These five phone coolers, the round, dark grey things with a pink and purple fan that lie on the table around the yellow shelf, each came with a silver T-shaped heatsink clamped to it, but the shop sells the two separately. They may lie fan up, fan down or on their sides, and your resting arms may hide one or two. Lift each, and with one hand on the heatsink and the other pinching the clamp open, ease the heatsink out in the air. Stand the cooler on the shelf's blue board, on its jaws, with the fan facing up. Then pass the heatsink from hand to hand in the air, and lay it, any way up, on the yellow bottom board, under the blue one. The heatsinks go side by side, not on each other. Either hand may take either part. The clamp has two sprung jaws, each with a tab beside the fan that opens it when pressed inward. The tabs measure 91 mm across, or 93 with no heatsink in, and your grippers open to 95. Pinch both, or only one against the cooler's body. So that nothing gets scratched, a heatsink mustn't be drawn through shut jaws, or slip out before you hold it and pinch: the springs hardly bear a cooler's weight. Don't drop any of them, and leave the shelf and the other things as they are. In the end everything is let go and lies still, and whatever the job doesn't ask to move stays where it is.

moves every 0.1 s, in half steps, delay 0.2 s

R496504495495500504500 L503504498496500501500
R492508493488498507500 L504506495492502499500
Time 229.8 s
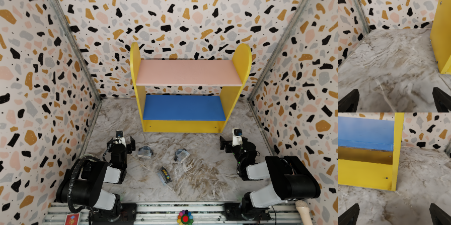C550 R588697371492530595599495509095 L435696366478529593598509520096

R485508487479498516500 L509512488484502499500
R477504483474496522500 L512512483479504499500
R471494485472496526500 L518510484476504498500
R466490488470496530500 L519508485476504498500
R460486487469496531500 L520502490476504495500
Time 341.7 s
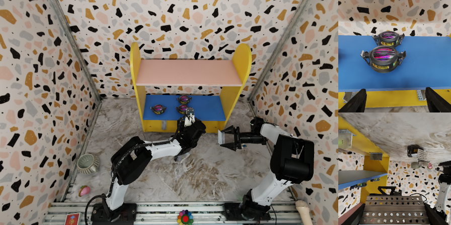C550 R570686359411541519484510402075 L529674384505528596600493497066

L541464431518498448492
R500498500500500500490 L543468427518500448500
L532468446516498458500
R500498500502500499504 L530478444514498459500
L534488442511498459500
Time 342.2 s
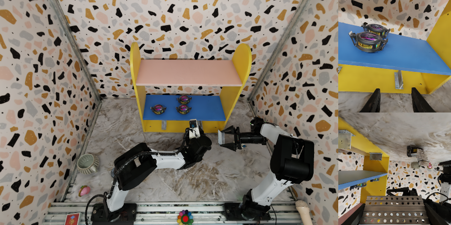C550 R570686359411541519484509402075 L538675370513520597596472493040

L538504431511500459500
L535510443509500468500
L535516441509500468500
L535512441509500466500
L538516431509502463500
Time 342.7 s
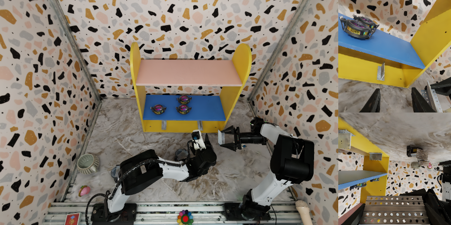C550 R570686359411541519484509402075 L546675358519511598588454488040

R500502503 L530512444507502470500
R498504504 L530514450505502474500
R494506505 L525512461506502478500
R494506505 L528514464505502481500
R495506506 L529514468503502485500
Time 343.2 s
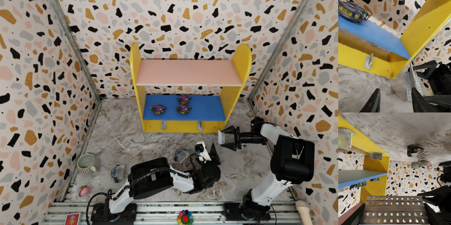C550 R570686359411541519484510402075 L552679348523504597580442483040

R494504505500502500490 L527500472502504486500
R488506504499500498504 L526488491502502486500
R484506502 L524486505503500488500
R484504505 L524490509503502490500
R484506505 L520498510502502493500
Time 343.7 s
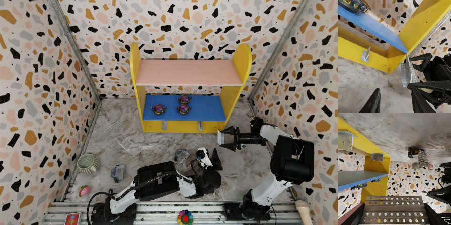C550 R569687360411541520483511402075 L556683344525502597577439481040

R486506505499500498490 L517496515
R488506504499500498504 L515492519501500494500
R491506504 L516488521
R492504503 L515490513
R494502502499500498490 L515496506
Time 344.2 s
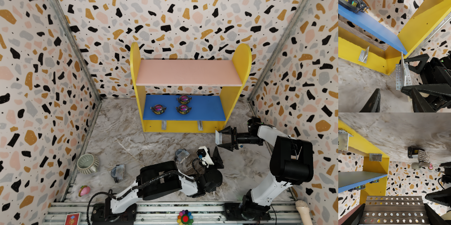C550 R567688360411541519483510402075 L557684346524501597575437482040

R495502504 L514500502
R497502502499500498504 L514502499
R497502502 L513500500
R497502502 L507500500
R498502501
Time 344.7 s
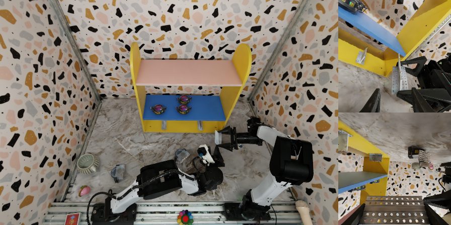C550 R566688360411541519483509402075 L558683347524500597574436482040

hold
hold
hold
hold
hold
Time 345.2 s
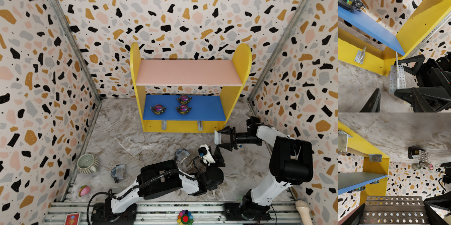C550 R566688360411542519483509402075 L559683347525500597574436481040

L506502508
R500500500501500502490 L511504517498502501500
L513504523
R500500500501500502504 L508504527
L507504525
L507504520
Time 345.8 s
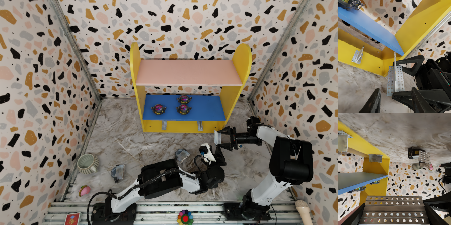C550 R566688360411542519483509402075 L560683349525501597574436481040

L507504515
L504500515500500500500
L501496517502498499500
R500498500500500500490 L499496516
R500498500500500500504 L500498510
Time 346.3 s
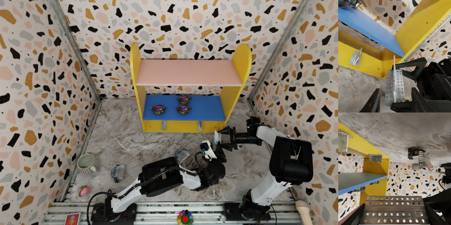C550 R566688360411542519483509402075 L562683353526501597574436481040

L498498504
hold
L498498501500500500460
R500498500500500500490 L498498501500500500460
R500498500500500500504 L498498501500500500482
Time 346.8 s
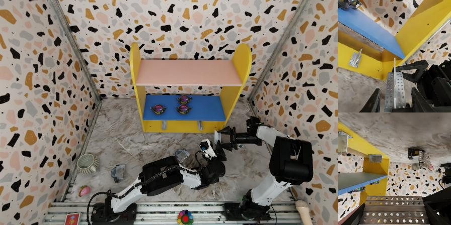C550 R566688360411542519483509402075 L562682354525501597574435482029

hold
hold
R500500500500500500490
hold
R500498500500500500504
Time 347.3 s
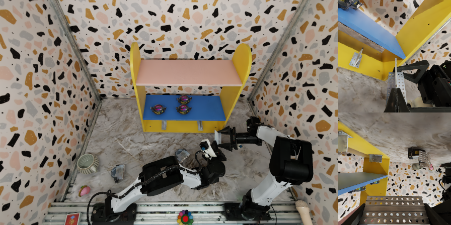C550 R566688360411542519483509402075 L562683354524501597574435482002

hold
hold
R500498500501500502514
R500500500501500502513
R500500500500500500510
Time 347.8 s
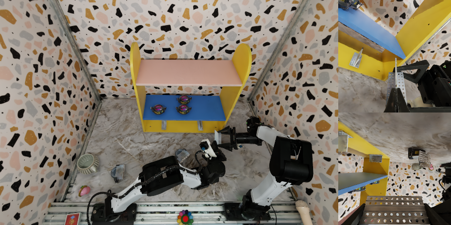C550 R566688360411542519483509402077 L562683354525501597574436482002

L497498500
L496498501
L496498501
R509496498 L496498501
R518492497 L496498501
R535484493 L497498500
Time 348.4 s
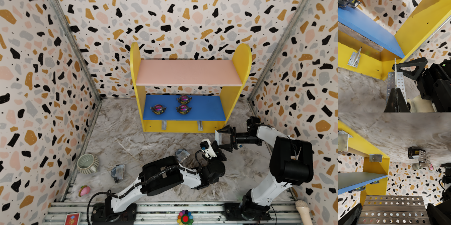C550 R566688360411542519483509402088 L562683354526501597574436481002

R551474494
R563476490507494492500 L498502504501498504499
R564488479508488487500 L500506510500496510499
R561504471512480476500 L501520522499492526499
R559516468517476467500 L505532534497488540499
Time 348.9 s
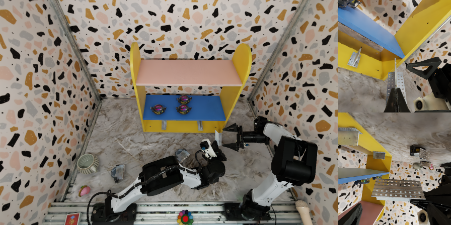C550 R574683360412542522482514403088 L562683354526501597574436481002

R555518470520474460500 L510540543498486550499
R555520476523474457500 L511556547496486558499
R555514480525474453500 L509568548496486564499
R555508483528474451500 L509570548494484565499
R552502486530476450500 L508566547494484565499
